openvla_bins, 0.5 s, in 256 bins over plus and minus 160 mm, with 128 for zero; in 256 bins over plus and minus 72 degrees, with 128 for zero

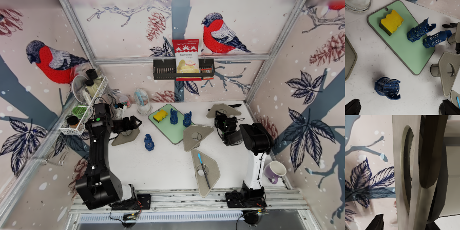R 321 -4 1021, -18 -67 72, 4 73 68, 38. L -216 53 773, 48 1 88, 85 -24 -47, 88. Camera 880, -2 -65 -76

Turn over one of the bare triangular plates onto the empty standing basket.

128 129 128 128 128 128 0 123 76 105 109 122 60 255
